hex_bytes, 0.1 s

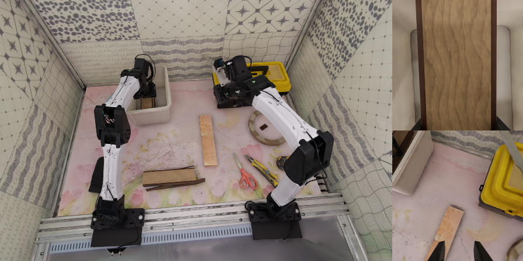R 93 647 574, -31 74 59, 89 1 45, 31. L -250 836 721, -6 91 41, 99 0 14, 60. Camera 920, 0 85 52, 100 0 0

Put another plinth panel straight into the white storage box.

800800800800800800A998077FE7F580480E803CC3
